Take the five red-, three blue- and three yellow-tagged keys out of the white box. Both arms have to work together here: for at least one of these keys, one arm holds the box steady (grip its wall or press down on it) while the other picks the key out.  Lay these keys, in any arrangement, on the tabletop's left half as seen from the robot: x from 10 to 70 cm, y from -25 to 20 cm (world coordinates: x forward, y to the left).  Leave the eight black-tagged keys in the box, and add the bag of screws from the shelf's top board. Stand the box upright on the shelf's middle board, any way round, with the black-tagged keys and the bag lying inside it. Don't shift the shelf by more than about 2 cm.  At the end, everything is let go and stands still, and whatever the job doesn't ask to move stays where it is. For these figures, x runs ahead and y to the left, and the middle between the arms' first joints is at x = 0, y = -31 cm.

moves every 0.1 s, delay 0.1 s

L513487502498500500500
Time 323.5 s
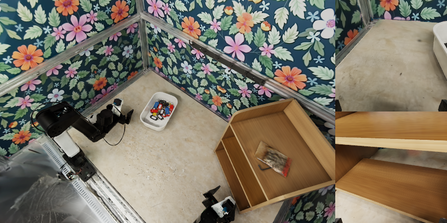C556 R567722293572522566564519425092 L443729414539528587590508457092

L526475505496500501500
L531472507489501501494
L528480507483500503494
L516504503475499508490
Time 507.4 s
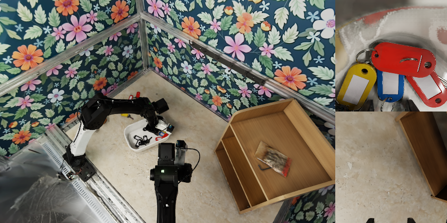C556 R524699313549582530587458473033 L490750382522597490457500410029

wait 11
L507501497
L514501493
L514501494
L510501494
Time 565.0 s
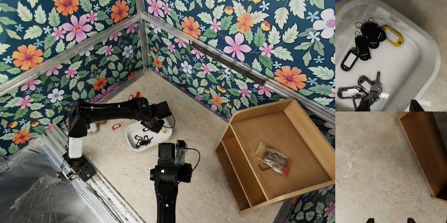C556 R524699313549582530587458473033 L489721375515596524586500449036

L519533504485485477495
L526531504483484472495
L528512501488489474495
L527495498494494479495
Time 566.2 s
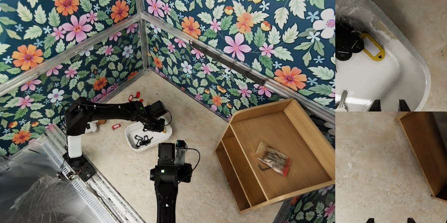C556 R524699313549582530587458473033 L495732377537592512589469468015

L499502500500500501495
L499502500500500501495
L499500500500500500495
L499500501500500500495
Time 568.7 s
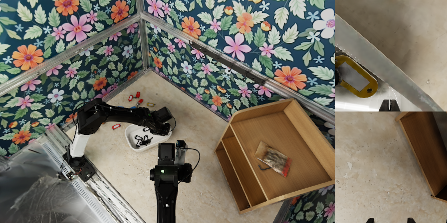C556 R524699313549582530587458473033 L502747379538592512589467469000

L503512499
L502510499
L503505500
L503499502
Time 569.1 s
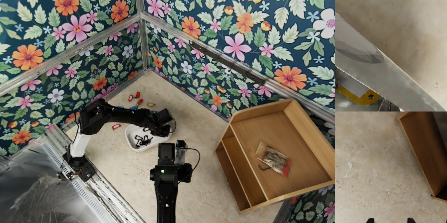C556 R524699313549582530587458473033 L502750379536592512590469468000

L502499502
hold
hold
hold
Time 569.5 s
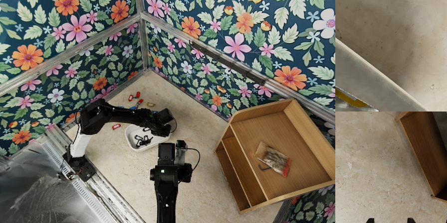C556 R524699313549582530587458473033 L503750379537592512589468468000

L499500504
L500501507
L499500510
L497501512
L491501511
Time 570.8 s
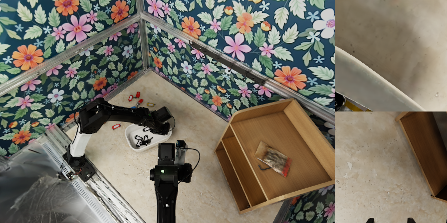C556 R524699313549582530587458473033 L502750382539591514589467468000

L472463494499501503500
L468443490500500506514
L472429488503499507509
L474429482509498520532
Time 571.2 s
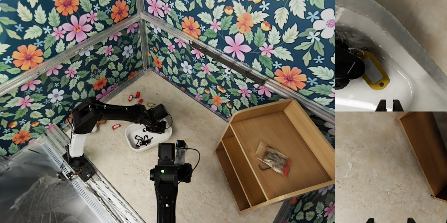C556 R524699313549582530587458473033 L496741381535593513590470469008

L474433477514495531526
L476458478511496529516
L469491487506495524500
L462516499501495521500
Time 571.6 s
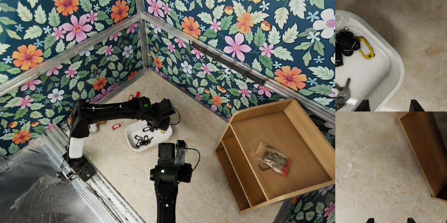C556 R524699313549582530587458473033 L498717374525594525592484465037

L470516506500495515500
L481511505500496509500
L487507503500497506500
L491507502500498505500
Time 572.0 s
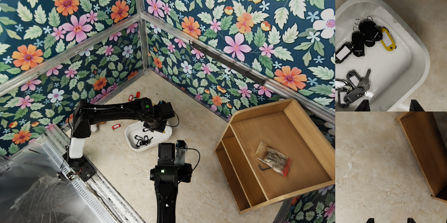C556 R524699313549582530587458473033 L491719374513596526595496468037

L494505501500499503500
L498503501
hold
hold
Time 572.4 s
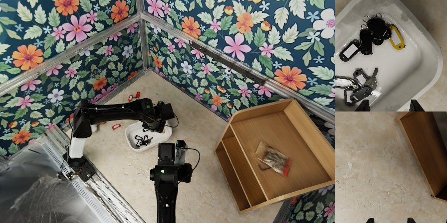C556 R524699313549582530587458473033 L489721375508596526595500469037

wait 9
L506506504499490498500
L510514509498480497500
L514519512498472496495
L515521514498467496495
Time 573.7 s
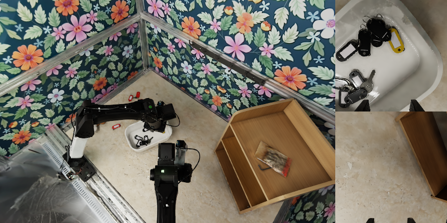C556 R524699313549582530587458473033 L491724376507596526598499479036

L515518514498465495495
L513517514498464495500
L505510509498473497500
L499504504499483499500
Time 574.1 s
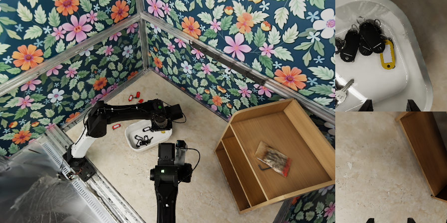C556 R524699313549582530587458473033 L497731381503597525599494510031

L495498500499491500500
L496496499500496501500
L497496499
L497496499
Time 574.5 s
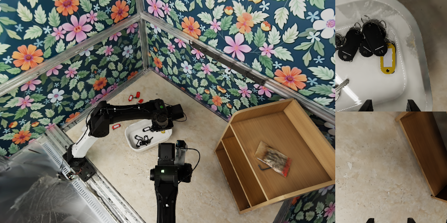C556 R524699313549582530587458473033 L497732381502597525598493520031

L497498499
L497500499
L498500499
hold
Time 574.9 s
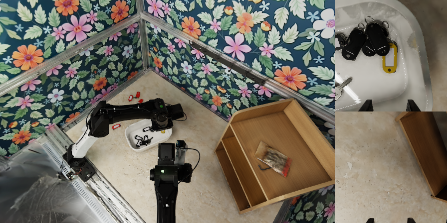C556 R524699313549582530587458473033 L496732381500597525597494522031

hold
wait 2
L501513503
L501524507
L501528507
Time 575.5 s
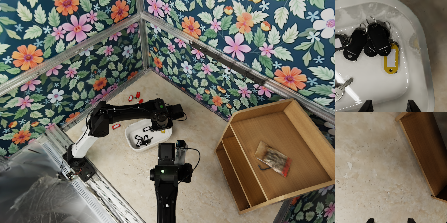C556 R524699313549582530587458473033 L496732382500597525597494522031

L500531509
L501527509
L502524509
L502521508
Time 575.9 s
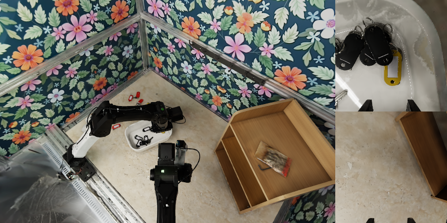C556 R524699313549582530587458473033 L495739383499597525597495522031

L502519507
L500518506
L499514504
L499514504
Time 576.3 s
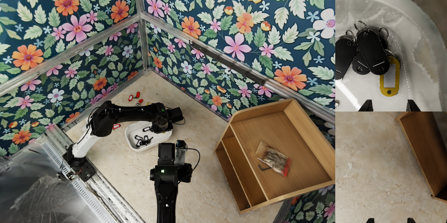C556 R524699313549582530587458473033 L496743384500597525597494522031

L499514504
L498517505
L497515504
L497512504
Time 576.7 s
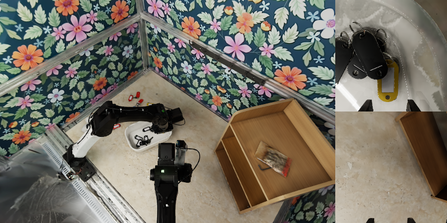C556 R524699313549582530587458473033 L496745385501597525597494522031

L498509503
L498508502
L498508502
L497508502
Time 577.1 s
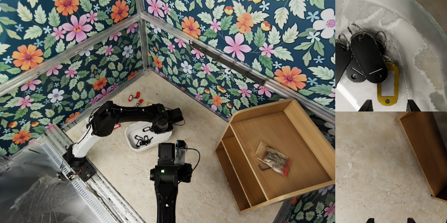C556 R524699313549582530587458473033 L496746385501597525597494522031

L498507502
L498505501
L500502500
hold
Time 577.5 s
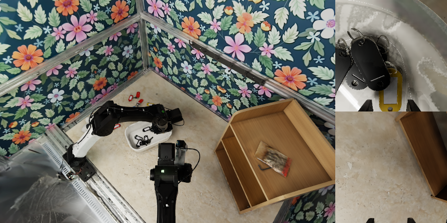C556 R524699313549582530587458473033 L496748386500597525597494522031

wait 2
L501502499499500499500
L500504499
L500507498
L501507499
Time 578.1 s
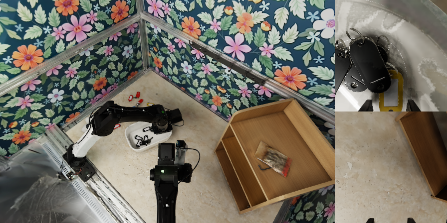C556 R524699313549582530587458473033 L495749386500597525598494521031

L502504499
L502502499
L501502499
L500502499
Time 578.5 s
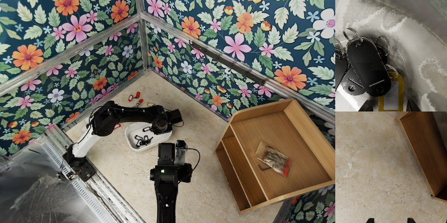C556 R524699313549582530587458473033 L496750386501597525598494521031

L500502499
L500502498
L500502499
L500501499
L500501499
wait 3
L500501499499499500483
L500501499499499500483
L501501499499499500491
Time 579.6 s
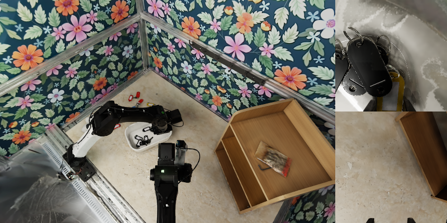C556 R524699313549582530587458473033 L495750386501597525598494521023

L502501499500500499492
L502501499500500500492
L501501499500500500492
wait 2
L502485496
L503470493
L501448490
L497431489
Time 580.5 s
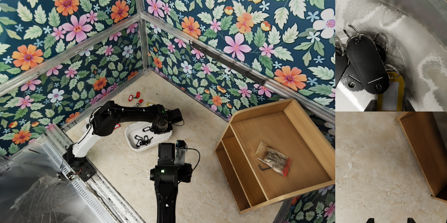C556 R524699313549582530587458473033 L496748386501597523597494522022

L482420478502500502490
L467412469502500504490
L446429455503500505490
L433447447505499505490
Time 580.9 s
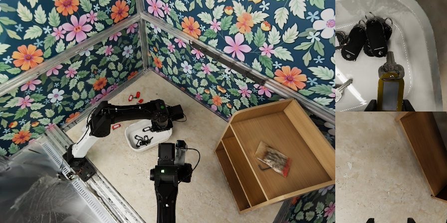C556 R524699313549582530587458473033 L494732379499598522598496522022

L444469461505499505490
L468480482505498503490
L490485501506498499490
L491488507506498500490
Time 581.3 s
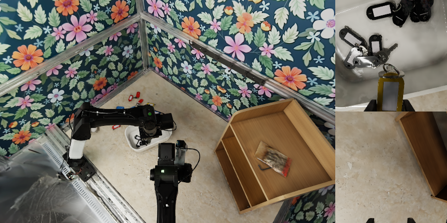C556 R524699313549582530587458473033 L481724365495598522598501520022

L491488507505499500490
L493487507505499499490
L493487506505499499490
L494488504504499499490
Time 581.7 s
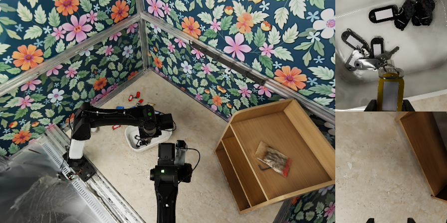C556 R524699313549582530587458473033 L480724366494597524598501521022

L496490503
L497495501
hold
hold
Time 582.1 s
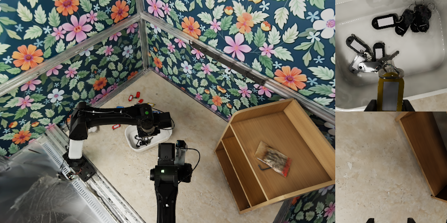C556 R524699313549582530587458473033 L479721367495596527598499522022

hold
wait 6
L491501525498515501508
L481501551497530501500
L474500572496542501500
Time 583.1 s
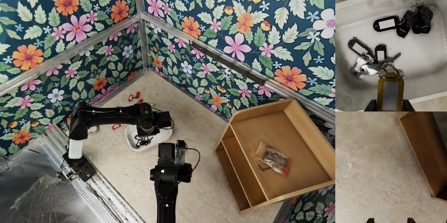C556 R524699313549582530587458473033 L477722371494596526598502517022

L478495578496550498500
L486494574496558497500
L488497571495562498500
R515485499506508501500 L490509564496560498500
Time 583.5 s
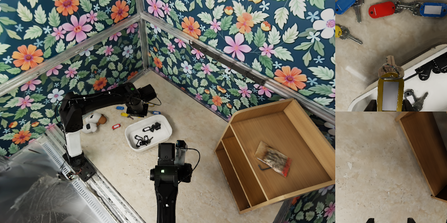C556 R524699313549582530587458473033 L464721397500598521598504481023

R530470497512515501500 L495521561496556497500
R542456496517521501500 L501546533497543497500
R545448495521524501500 L508562512499530496500
R543447493521524501500 L506562492500519495500
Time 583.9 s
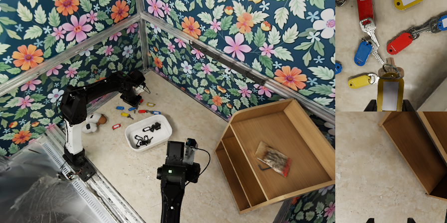C556 R533692312553579531582462457033 L455729414505599513582503443023

R543449492521524501500 L505555486502512494500
R543451492520524501500 L507540491504508492500
R542453493520524501500 L507531493505506492500
R542456495520524502500 L514513501506505491500
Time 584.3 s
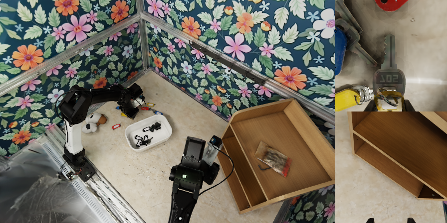C556 R548675310561572533567475430033 L450748407504600508576503435023

R543459495519524502500 L515504502505504492500
R543460495519524503500 L514504501503504494514
R543459495519524503500 L514504501502504494513
R528474497514517503500 L513503501502503495508
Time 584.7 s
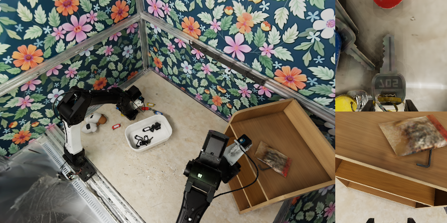C556 R563659308570565531547492412033 L450749407507599511576502435031

R512491498507509503500 L513501501501503495500
R501504498502503503500 L510476499501503496500
R499505500 L506451498500502497500
R500503501 L503427499
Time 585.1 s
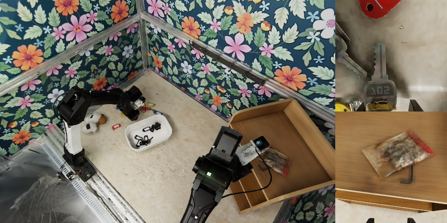C556 R568654307572563528536500407033 L452748407510599512574501433035

R500503502 L502410500
R500503501 L488414497503500497500
R500503501 L472425493503500497500
R500502501 L453442491506500494500
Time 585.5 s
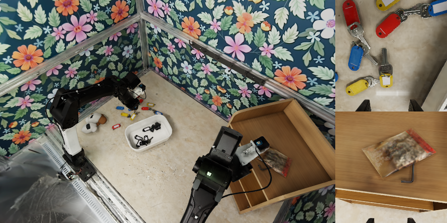C556 R568655307572564529536501407033 L455723410517597518574500432035

L443448498511500490500
L440453502515500487500
L445456505518502485500
L469470507514504488500
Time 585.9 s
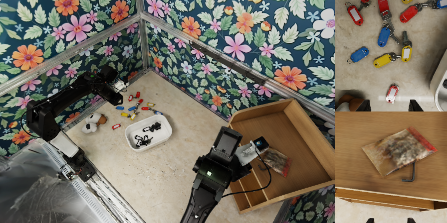C556 R568655307571564529536501407033 L436707408525593529576500435035

L489483506509505493500
L505494505504505496500
L506499504502504498500
L504499503
